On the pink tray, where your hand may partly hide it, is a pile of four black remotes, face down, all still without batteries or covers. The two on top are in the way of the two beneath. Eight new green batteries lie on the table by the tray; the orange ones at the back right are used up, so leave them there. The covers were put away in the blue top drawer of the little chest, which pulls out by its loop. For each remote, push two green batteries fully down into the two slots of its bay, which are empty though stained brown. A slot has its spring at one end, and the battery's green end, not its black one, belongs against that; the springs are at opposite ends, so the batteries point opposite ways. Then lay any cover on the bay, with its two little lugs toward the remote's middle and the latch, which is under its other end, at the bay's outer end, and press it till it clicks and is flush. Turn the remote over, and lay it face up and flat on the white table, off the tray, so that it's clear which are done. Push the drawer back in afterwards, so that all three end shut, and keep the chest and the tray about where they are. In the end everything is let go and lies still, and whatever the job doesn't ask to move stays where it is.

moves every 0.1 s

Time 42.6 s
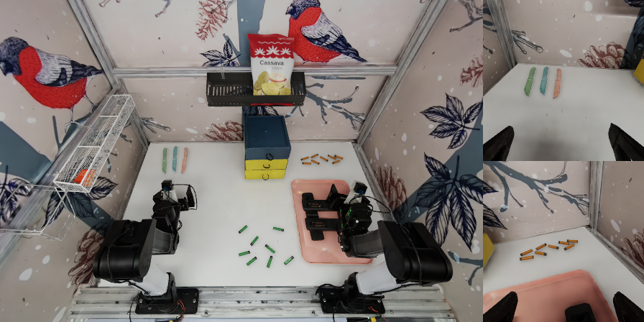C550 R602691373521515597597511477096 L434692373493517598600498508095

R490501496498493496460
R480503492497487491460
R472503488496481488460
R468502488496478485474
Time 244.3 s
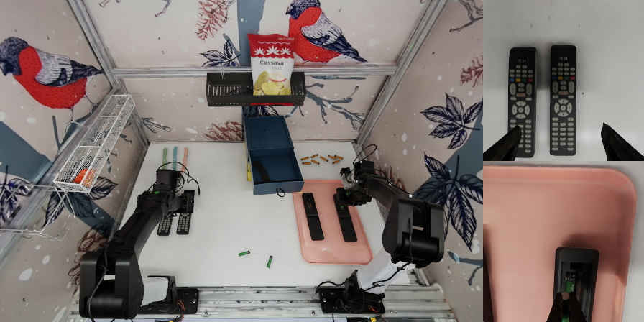C550 R604712370497595530600503503009 L440697356500589546600500501080

R512487517507505497492
R511487516506504497492
R510487516506504497492
R510487515506504497492
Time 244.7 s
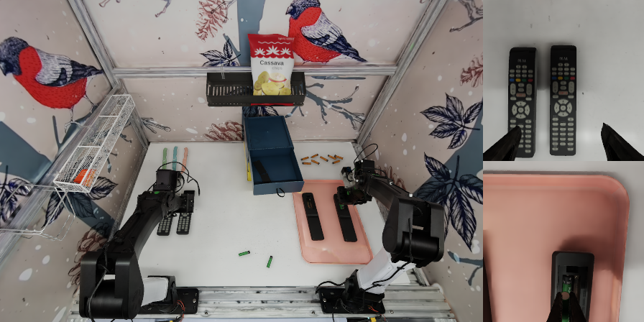C550 R605711372498595532600502501009 L440697356500589546600500501080

R509489512505503497492
R506494507503502498492
R503496504
R501498502
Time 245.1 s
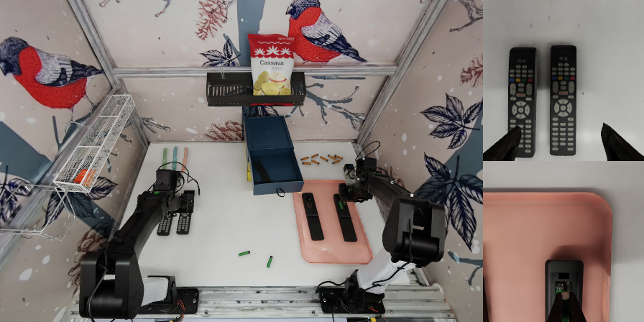C550 R606709374500594535600500499009 L440697356500589546600500501080

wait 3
R500502500
R501505500
R501506500501500500492
R502509499
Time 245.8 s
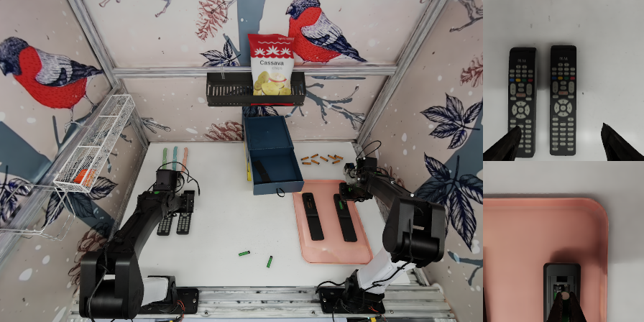C550 R607708376501593537600499498009 L440697356500589546600500501080

R501513497
R500515494
R499517492
R498517491
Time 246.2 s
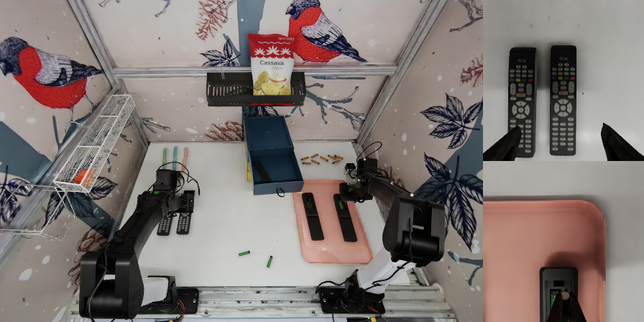C550 R608710376502592538600499497009 L440697356500589546600500501080

R498518491
R497518491
R497516490
R497513488
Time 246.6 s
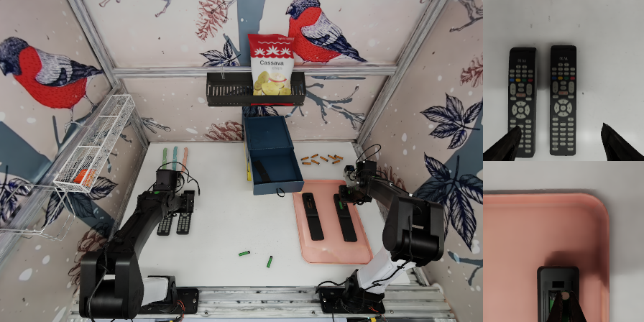C550 R608712375502592538600499497009 L440697356500589546600500501080

R497511489
R498508491
R498505494
R497505494
R497505494
R497505494
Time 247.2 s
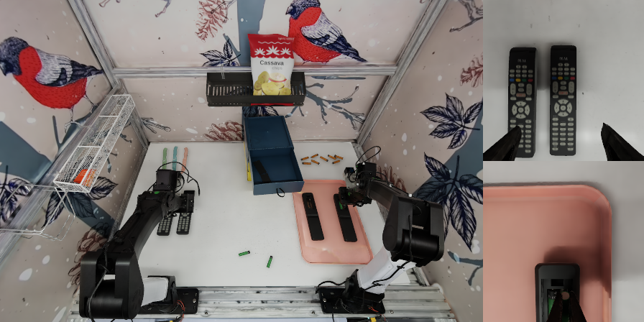C550 R608714374502593537600499497009 L440697356500589546600500501080

R497504494
R497503496
R498500498
hold
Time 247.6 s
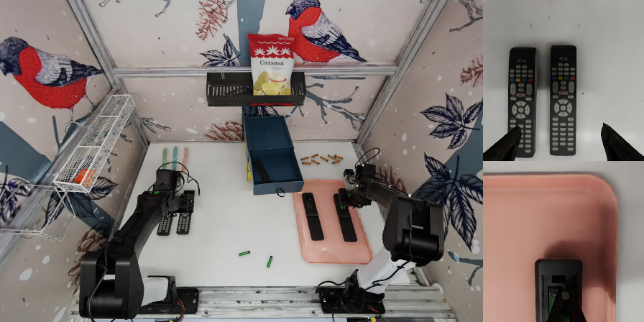C550 R608715372501593536600500498009 L440697356500589546600500501080

hold
hold
hold
hold
R500499500501500500514
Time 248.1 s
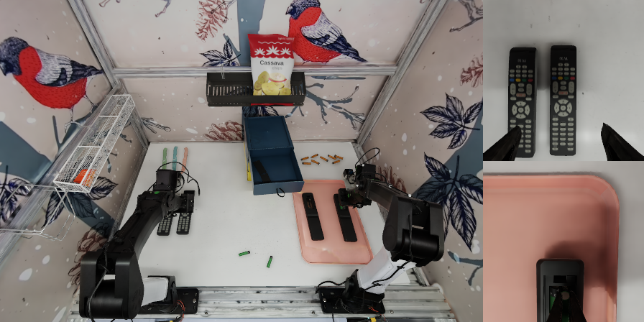C550 R607715372501593536600500498010 L440697356500589546600500501080

R500499500501500500507
hold
hold
hold
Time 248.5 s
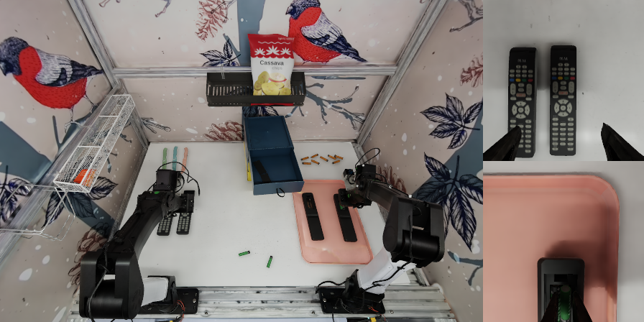C550 R607714372501593537600500498016 L440697356500589546600500501080

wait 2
R500491500
R500482500
R500483500
R500486501
R500494499492501500500
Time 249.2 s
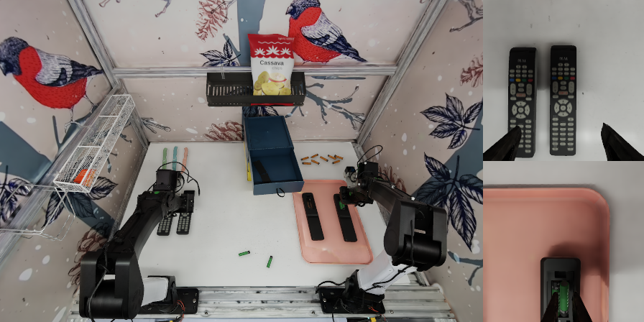C550 R607710373501592538600500498016 L440697356500589546600500501080

R499499496483501501500
R500501497477501500500
R500509491472501500500
R497514482468500500500
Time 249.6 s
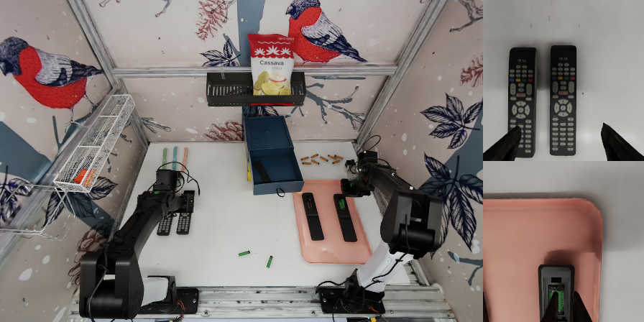C550 R609708377501597525600500498016 L440697356500589546600500501080

R495513477466501500500
R496510478474501500500
R496508478481501499500
R497507478486501499500
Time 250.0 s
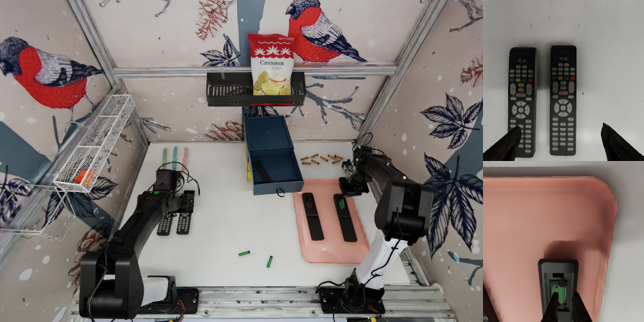C550 R608709374500600507600501499016 L440697356500589546600500501080

R497506485490501499500
R498505490492501499500
R498505493493501499500
R498505494495501499500
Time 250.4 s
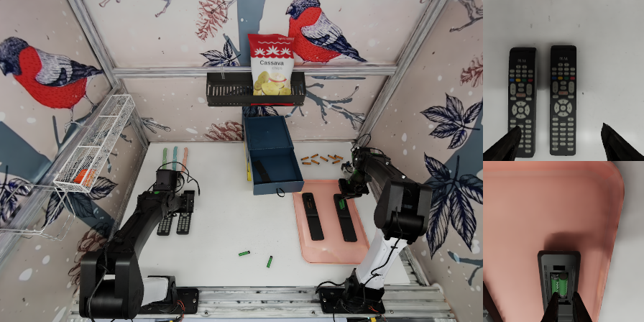C550 R608710372500600502600500498016 L440697356500589546600500501080

R499504496496501499500
R500502497
hold
hold
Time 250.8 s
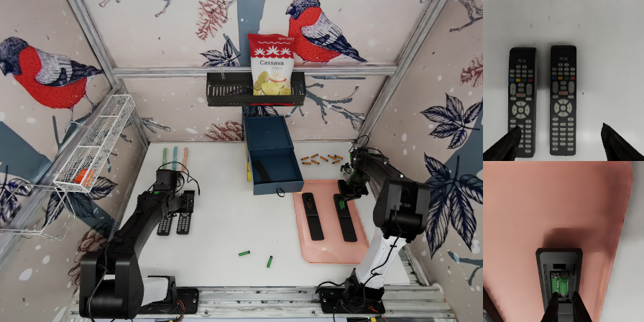C550 R608711371501600499600499497016 L440697356500589546600500501080

hold
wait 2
R499501500501499501492
R498503499501499501492
R498506499
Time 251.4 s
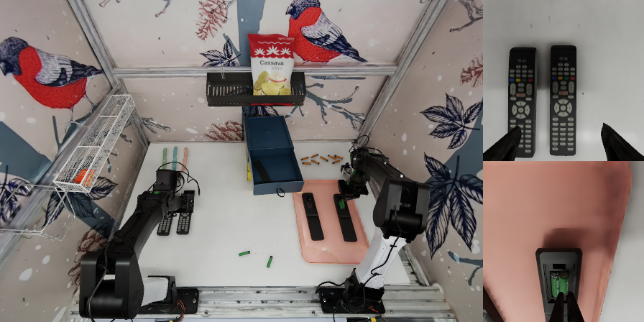C550 R608711371501600499600499497006 L440697356500589546600500501080

R499509498
R499512498
R499510498
R499511499
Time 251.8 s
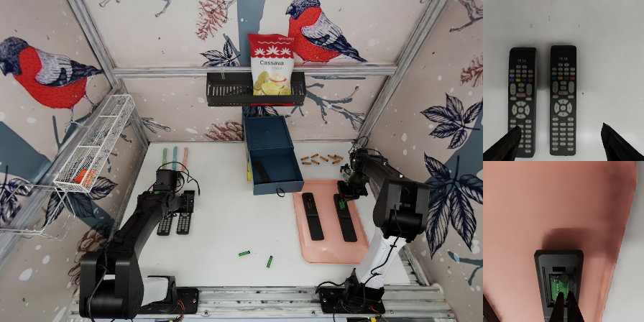C550 R608712371501600499600499497006 L440697356500589546600500501080

R499513499
R499515499
R499513498
R499513497
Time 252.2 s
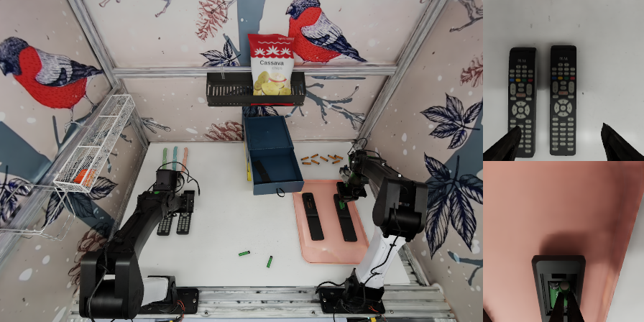C550 R608714371501600499600499497006 L440697356500589546600500501080

R499513496499500500500
R499514495
R498515494498499501500
R498517493497499501500
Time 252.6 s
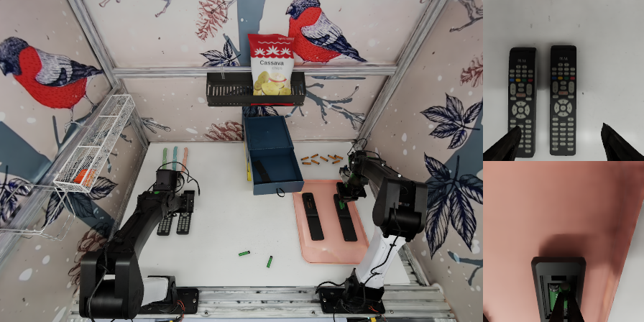C550 R608715371501600500600499497006 L440697356500589546600500501080

R497518492497500501500
R497520491496500501500
R497523490495499501500
R497520490495499501500
